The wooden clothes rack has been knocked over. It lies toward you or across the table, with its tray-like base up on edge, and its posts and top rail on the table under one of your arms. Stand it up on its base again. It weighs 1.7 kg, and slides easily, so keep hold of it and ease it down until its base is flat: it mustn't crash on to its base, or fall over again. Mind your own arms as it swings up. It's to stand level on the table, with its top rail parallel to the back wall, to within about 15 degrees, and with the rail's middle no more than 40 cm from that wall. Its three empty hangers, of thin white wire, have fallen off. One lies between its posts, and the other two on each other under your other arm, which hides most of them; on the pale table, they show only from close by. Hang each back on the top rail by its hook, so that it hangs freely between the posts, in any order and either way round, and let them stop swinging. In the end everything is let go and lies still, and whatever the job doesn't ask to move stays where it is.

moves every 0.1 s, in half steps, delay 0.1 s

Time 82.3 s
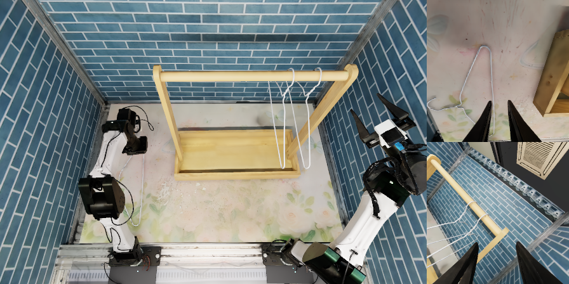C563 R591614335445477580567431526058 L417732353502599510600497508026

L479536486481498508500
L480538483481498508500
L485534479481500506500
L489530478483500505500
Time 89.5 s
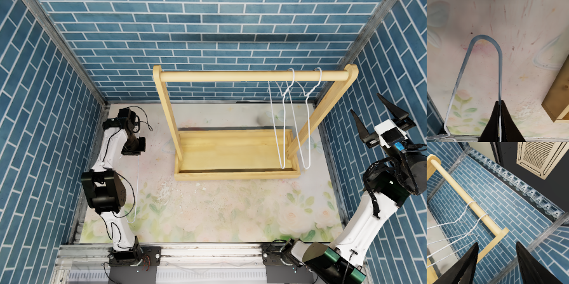C563 R591614335445477580567431526058 L413737351498600501600501508004

L539436465528534504497
L548426465535540506497
L552428459538544507497
L554436456538544507497
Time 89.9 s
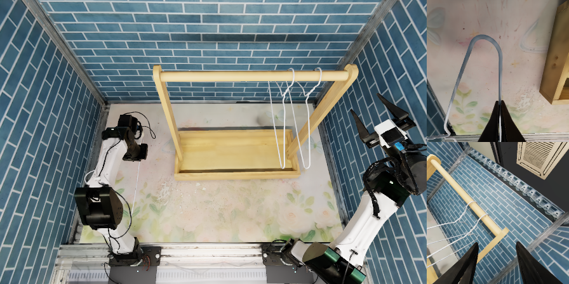C563 R591614335445477580567431526058 L421725340499599516599503490004

L556440456538544507497
L556444456538544507497
L557448460538542507497
L557452462538540507497
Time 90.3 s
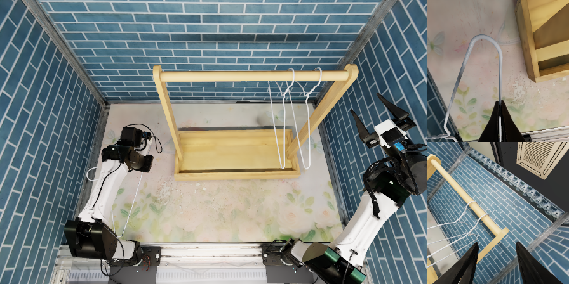C563 R591614335445477580567431526058 L431717330503594533595508469004

L545464476530530508497
L547466477529528506497
L551466476529528506497
L547472477527526506497
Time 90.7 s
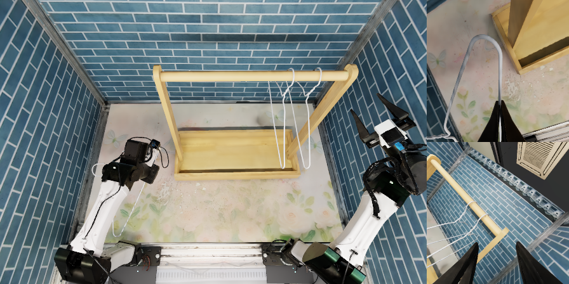C563 R591614335445477580567431526058 L439712323508590543589513455004

L551466476531528505497
L554464477533528505497
L550472480528524504497
L557468481530526503497
